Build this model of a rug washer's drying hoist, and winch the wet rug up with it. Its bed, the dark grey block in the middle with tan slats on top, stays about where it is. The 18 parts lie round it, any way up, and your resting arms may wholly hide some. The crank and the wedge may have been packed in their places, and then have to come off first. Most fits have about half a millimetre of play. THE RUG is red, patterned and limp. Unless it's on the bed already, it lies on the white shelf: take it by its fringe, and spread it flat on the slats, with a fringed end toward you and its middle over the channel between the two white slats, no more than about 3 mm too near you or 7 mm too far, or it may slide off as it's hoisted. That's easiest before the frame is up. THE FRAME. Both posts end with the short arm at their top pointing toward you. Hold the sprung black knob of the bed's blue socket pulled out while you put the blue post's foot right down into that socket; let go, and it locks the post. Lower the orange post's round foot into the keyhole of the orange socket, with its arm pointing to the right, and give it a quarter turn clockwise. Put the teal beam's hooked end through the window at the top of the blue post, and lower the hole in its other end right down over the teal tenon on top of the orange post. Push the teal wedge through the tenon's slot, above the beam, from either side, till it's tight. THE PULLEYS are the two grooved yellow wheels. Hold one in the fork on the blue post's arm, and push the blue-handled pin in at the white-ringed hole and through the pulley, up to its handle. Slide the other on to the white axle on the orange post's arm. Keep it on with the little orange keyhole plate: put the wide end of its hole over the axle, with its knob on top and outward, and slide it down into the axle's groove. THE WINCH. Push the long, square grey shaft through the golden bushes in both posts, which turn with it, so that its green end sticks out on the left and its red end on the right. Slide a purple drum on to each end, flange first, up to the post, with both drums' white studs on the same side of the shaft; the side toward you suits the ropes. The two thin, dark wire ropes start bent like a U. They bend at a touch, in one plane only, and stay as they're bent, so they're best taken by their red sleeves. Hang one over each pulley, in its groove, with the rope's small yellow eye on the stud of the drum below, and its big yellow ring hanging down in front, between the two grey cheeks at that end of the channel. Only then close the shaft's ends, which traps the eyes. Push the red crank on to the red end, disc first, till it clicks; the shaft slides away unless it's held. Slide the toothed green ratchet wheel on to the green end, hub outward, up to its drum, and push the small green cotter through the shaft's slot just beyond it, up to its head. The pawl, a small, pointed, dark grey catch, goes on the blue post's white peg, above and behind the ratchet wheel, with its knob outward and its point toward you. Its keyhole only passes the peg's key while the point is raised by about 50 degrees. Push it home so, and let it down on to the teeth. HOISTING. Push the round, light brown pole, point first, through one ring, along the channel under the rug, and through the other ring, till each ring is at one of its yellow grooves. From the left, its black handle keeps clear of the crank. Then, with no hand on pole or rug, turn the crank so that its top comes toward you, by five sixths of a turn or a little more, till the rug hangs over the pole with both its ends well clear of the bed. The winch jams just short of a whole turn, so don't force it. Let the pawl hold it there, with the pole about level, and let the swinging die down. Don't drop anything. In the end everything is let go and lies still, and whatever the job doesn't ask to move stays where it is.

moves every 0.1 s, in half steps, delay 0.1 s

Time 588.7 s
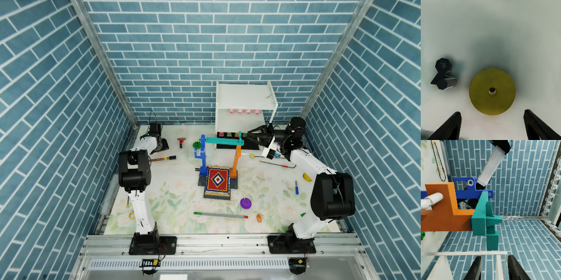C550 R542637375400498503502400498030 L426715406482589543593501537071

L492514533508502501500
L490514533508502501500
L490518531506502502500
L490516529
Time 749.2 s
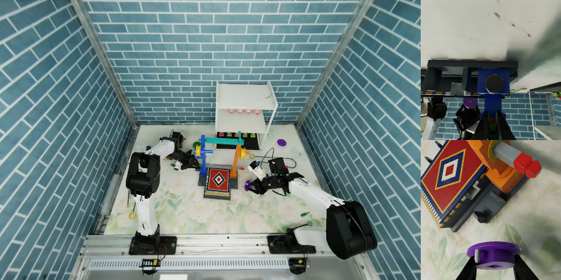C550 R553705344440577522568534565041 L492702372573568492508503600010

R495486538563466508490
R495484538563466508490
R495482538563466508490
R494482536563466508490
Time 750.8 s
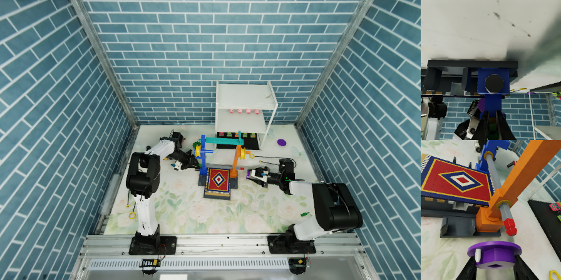C550 R553702361417540539520456588041 L492702372573568492508503600010

R495480520552476503490
R495478522548480501490
R496480524546484501490
R498486524544486499490
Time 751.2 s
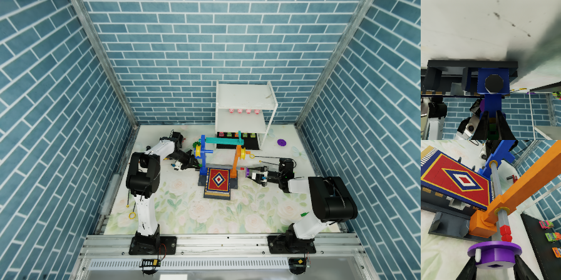C550 R552700364413532537511439579041 L492702372573568492508503600010

R499490522538488499490
R499490516530490500490
R501490512522494503490
R503494508516496503490
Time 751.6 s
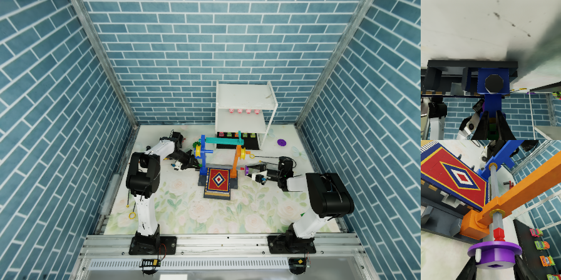C550 R551699366412529537507430571041 L492702372573568492508503600010

R502496506512496503490
R502498504508498501490
R504500504508498501490
R504500504506498502490
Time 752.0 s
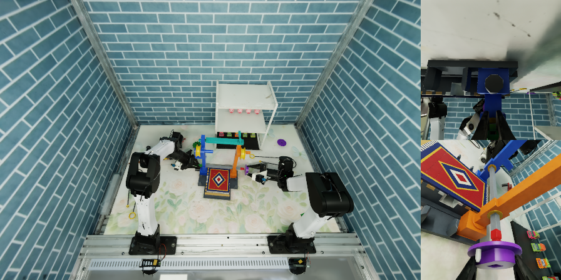C550 R551699366411527537506427568041 L492702372573568492508503600010

hold
hold
hold
hold
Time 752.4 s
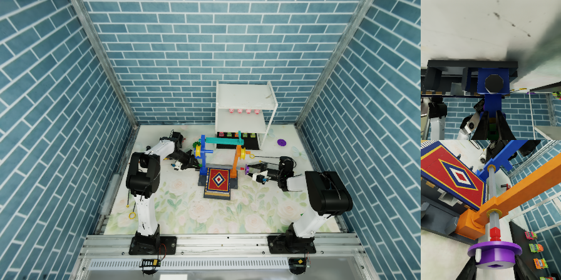C550 R552699367411526537506426567041 L492702372573568492508503600010

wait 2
R496500502
R492500503
R494500502
R496500504
R496502502
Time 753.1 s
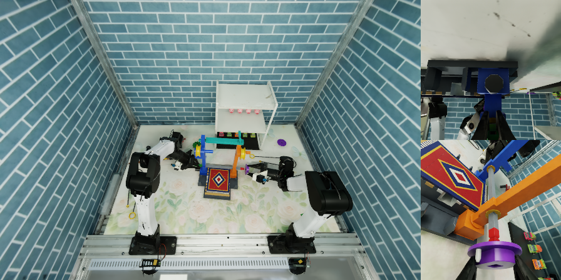C550 R552698367411525537506425566041 L492702372573568492508503600010

R496502502
R496502502
R496502502
R496502502
hold
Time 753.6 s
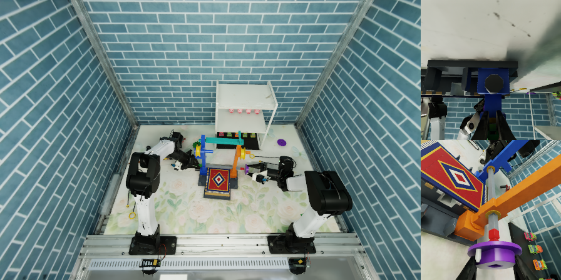C550 R551698367411525537506426566041 L492702372573568492508503600010

hold
hold
hold
hold
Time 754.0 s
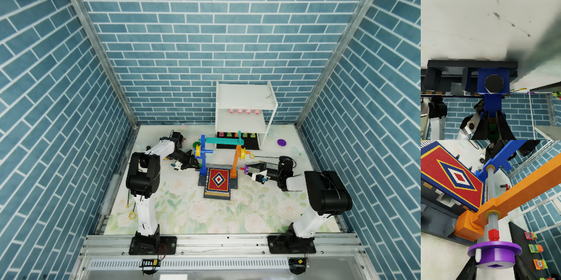C550 R551698367411526537507426567041 L492702372573568492508503600010

R500500502
R498500502
hold
R496500500
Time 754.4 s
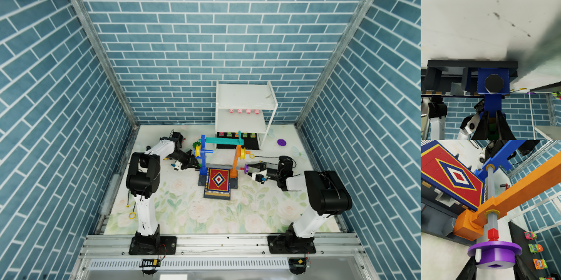C550 R551698368411526537507426567041 L492702372573568492508503600010

hold
hold
hold
hold
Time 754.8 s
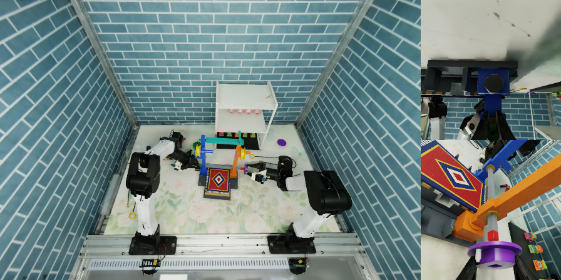C550 R551698368411526537506426567041 L492702372573568492508503600010

R494502500
R488502499
R490500499
R488500499
R488502501
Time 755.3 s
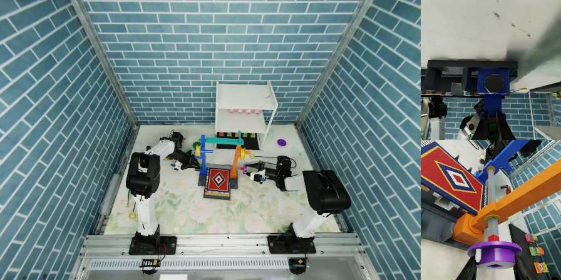C550 R549698368411526537506426567041 L492702372573568492508503600010

R490502501
R488502501
R488500501
R490502501
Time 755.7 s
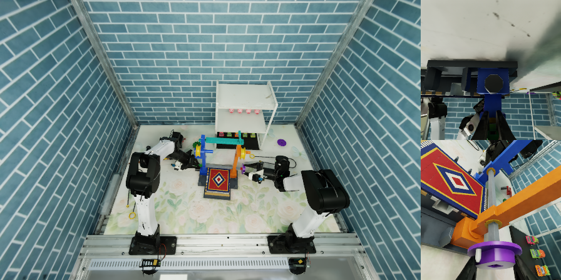C550 R547698368411526537506426567041 L492702372573568492508502600010

R490502501
R488502501
R490502503
R490502503
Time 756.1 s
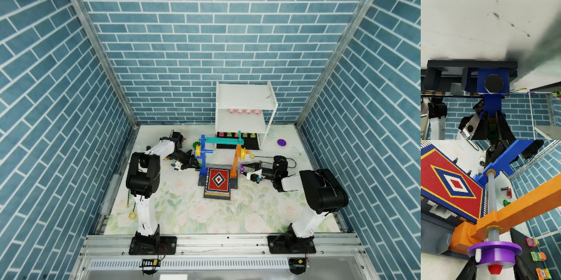C550 R545698368411526537506426567041 L492702372573568492508502600010

R488502503
R490502503
R488502503
R488502503
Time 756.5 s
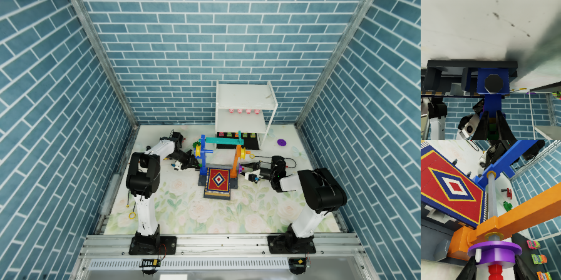C550 R543698368411526537506426567041 L492702372573568492508502600010

R490502503
R488502503
R486502503
R488502503
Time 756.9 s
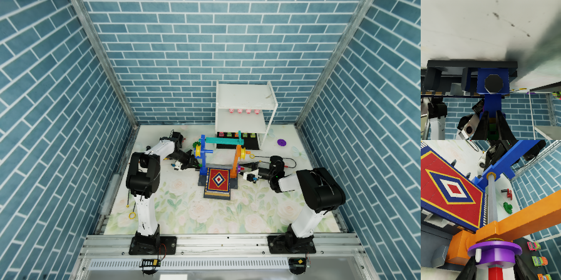C550 R541698368411526537506426566041 L492702372573568492508502600010

R488502503
R488502503
R490502503
R494502502
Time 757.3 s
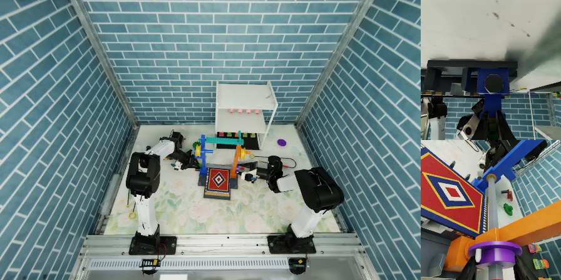C550 R539698368411526537506426567041 L492702372573568492508502600010

R494502502
R494502502
R494502502
R494502502
R494502502
R494502502
R500500500
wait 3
R502500500
R504498498
R504498498500500500516
R504498498500500500516
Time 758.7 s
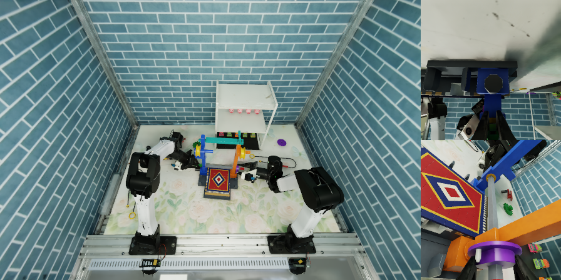C550 R539698368411526537507426567041 L492702372573568492508502600010

R504498498500500500515
R504498498
R504498498
R504498498
R525492490
R549486481
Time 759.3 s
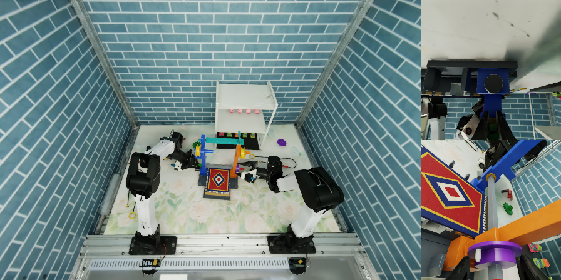C550 R539699368411526537507426567056 L492702372573568492508502600010

R566488492492508501500
R570496499484514501500
R565510516472522502500
R566516528466528504500
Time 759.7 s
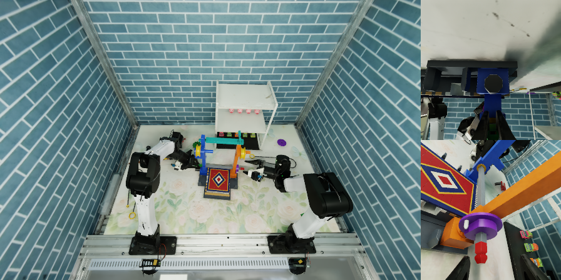C550 R549696370414527544512427568056 L492702372573568492508502600010

R567514542464534504500
R572508553464540504500
R574508557462542505518
R576512557460544505518
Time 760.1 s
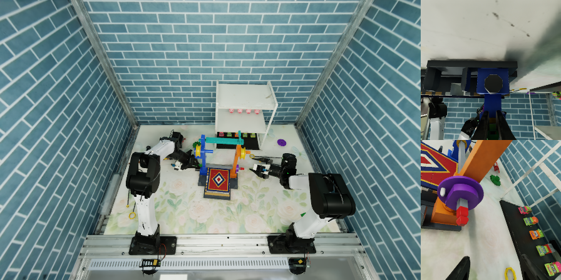C550 R560698376422533553525438575060 L492702372573568492508502600010

R576516557460544505509
R576520555458544505500
R576526553458544505500
R578532553456546505500
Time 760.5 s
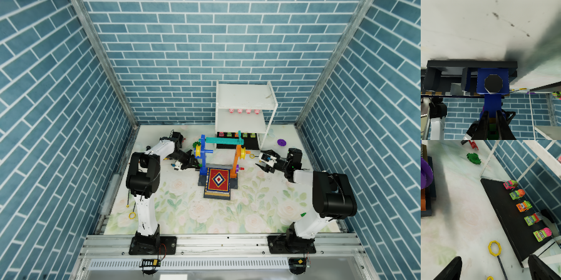C550 R571697386434541563541450576073 L492702372573568492508502600010

R580534551454546505500
R580532551454546505500
R582532551456548505500
R579534549456548505500
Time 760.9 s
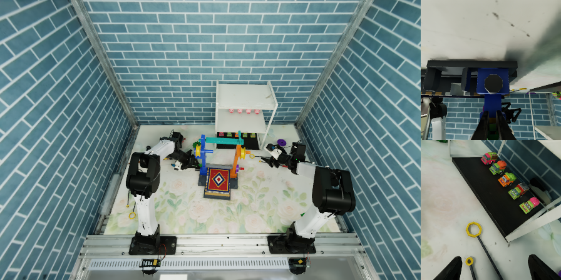C550 R583699395447552568558464573073 L492702372573568492508502600010

R581536545456548505500
R581534545456548505500
R583534545456548505500 L500498500
R583534543456548505500
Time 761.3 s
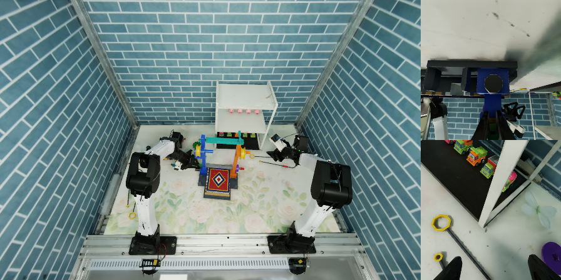C550 R594701403462563568574476563073 L492702372573568492508502600010

R583536541456548507500 L500498500500500500516
R583538537454548507500 L500498500500500500516
R559536518464536506500 L500496500500500500513
R553536512466534504500 L488482499
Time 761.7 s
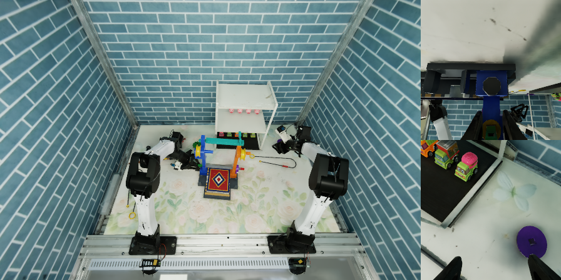C550 R606702412475573564586487549073 L491702373572569493508502600024

R547536509468530504500 L478470499
R551532519470530504500 L472462500
R541528511478524503500 L478468497
R536528504478522503500 L483472491
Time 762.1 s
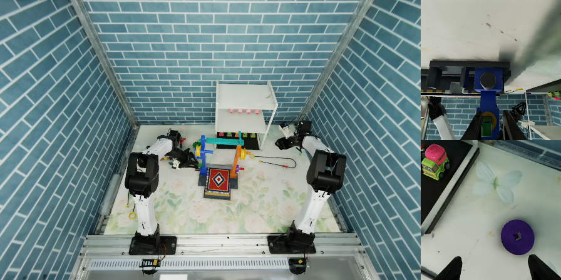C550 R612703416482580558592493538073 L488700374572570494506502600024

R532528502480518503500 L485472489
R533524508482518503500 L485470491
R530524506484516503500 L484470493
R528524502484514503500 L487472493
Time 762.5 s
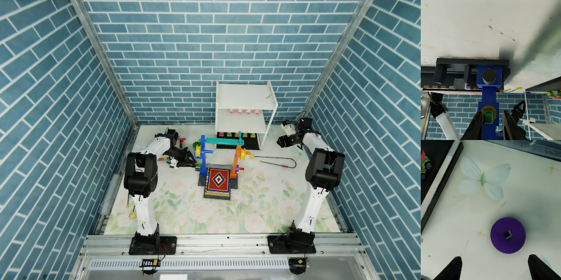C550 R616704418486583553595496532073 L486698374572570493506503600024

R526524502486514501500 L489472493
R526524504486514501500 L489470493
R526524504486514501500 L489472493
R522524503490510503500 L491476493
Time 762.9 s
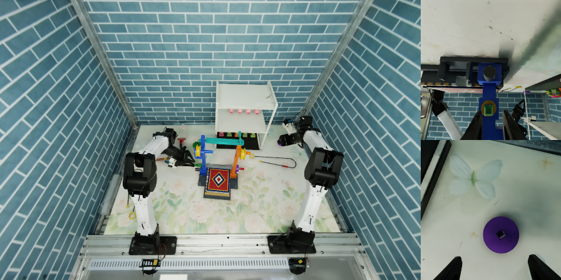C550 R618705419488586550596497527073 L484696374572570493507503600024

R518524497492508503500 L495478492
R514524493492506503500 L497480492
R512522495494504502500 L500482494
R510520497494504500500 L500482494
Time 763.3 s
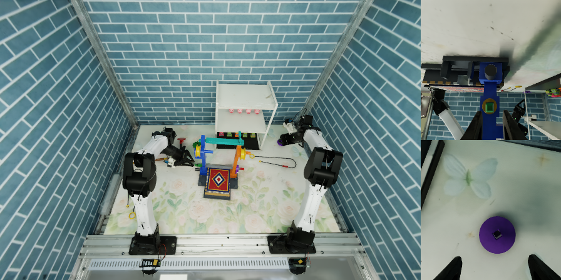C550 R619705419489587549597498525073 L483696374571570493507503600024

R512520499 L500484496
R510518499 L500484496
R508510499 L502486498
R504502500 L502488500
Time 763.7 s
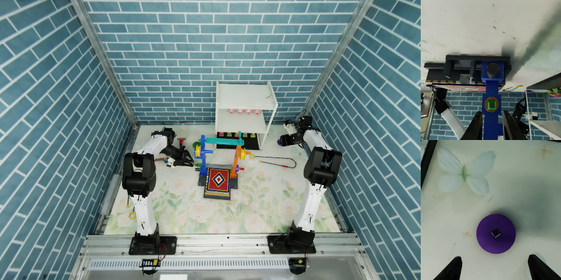C550 R620708419490588547597499523073 L483695373572569492508503600024

R500496502 L504492502
R498496502 L502498502
R498496502
hold
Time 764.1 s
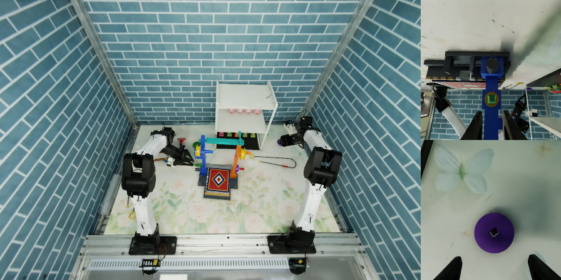C550 R621708419490588547597499523073 L483693373572569493508502600024

hold
R497514510
R495526518
R494536524
R496538524
R493530520
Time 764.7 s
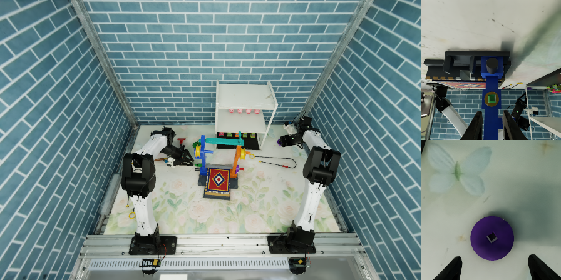C550 R621711420490588546597499522073 L483693373573568493508502600024

R491518521506498500500
R491512523506498500500
R489512523506498500500
R489518521
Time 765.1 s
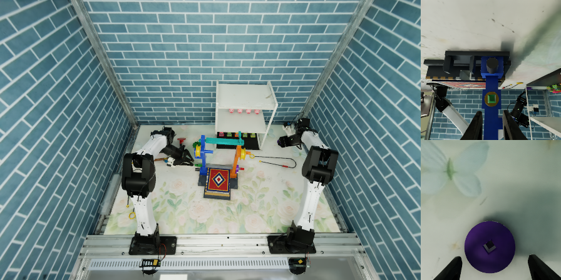C550 R622715422490588546598499522073 L483693373573568493508502600024

R487520517
R489514517
R489508515
R491502513
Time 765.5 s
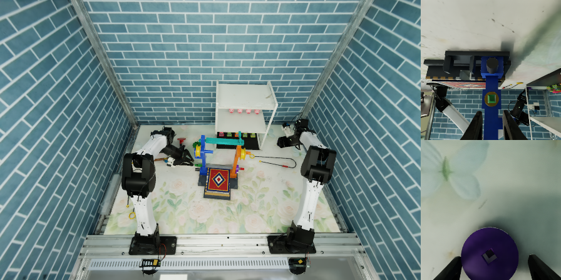C550 R621718423490588546598500522073 L483693373573568493508502600024

R491500511
R491500511
R491500511
R491502509
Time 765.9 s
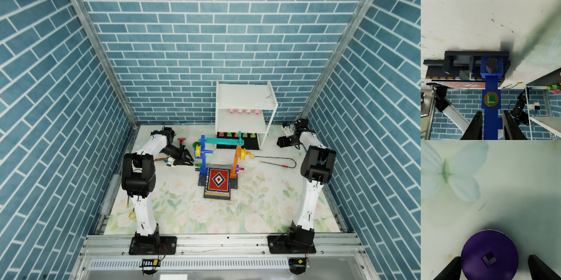C550 R621717424490588547598499522073 L483693373573568493508502600024

R494502504
hold
hold
R502504498
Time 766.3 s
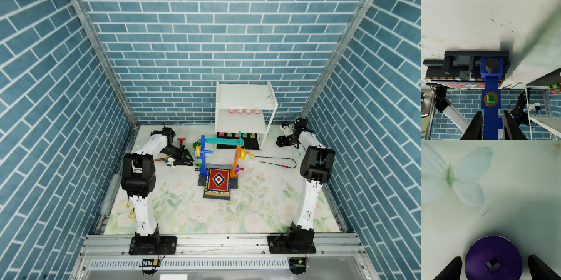C550 R620717425490587548597499523073 L483693373573568493508502600024

R502504498
R502504496
R502502498
R502502498
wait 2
R500502498500498500460
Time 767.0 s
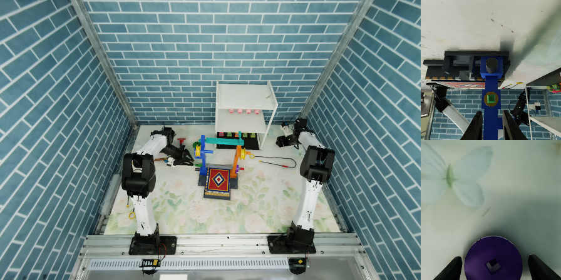C550 R620717425490587548597499523073 L483693373573568493508502600024

R500502498500498500460
R498502498500498500460
R498502498500498502460
R498502498500500502460
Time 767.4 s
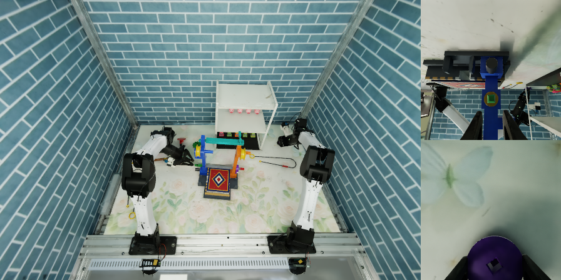C550 R620717425490587548597499523057 L483693373573568493508502600024

hold
R496502498
R496488498
R498474496
R498448496
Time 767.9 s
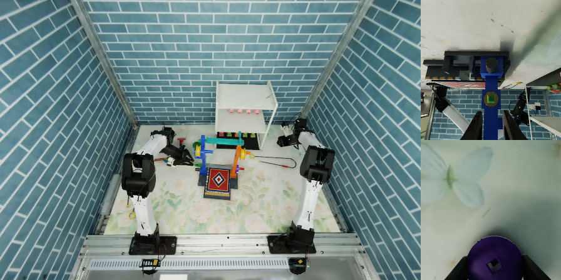C550 R620717425490587548597499523057 L483693373573568493508502600024

R498422496
R498424498
R498434502
R498452498
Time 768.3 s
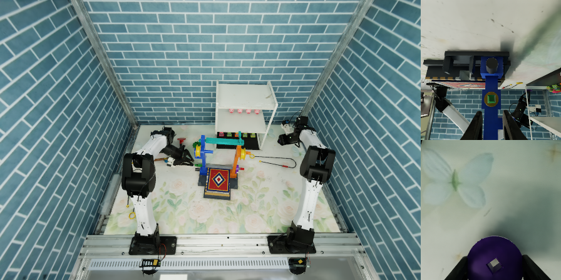C550 R620714425489588547597500523057 L483693373573568493508502600024

R500454498
R500452502
R500450504506500498490
R500452506506500498490
